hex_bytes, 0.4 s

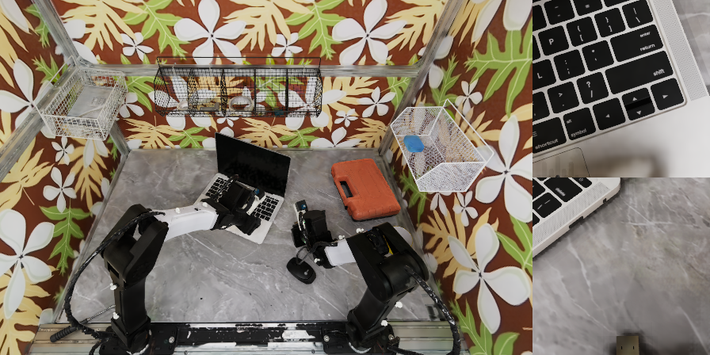R 119 867 470, -25 66 71, 94 0 34, 29. L -49 843 484, 38 84 39, 72 -1 -69, 65. Camera 885, 0 78 62, 100 0 0

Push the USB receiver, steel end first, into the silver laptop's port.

7FA7F97FD8047FA7FBC0A8008008008008008004CC
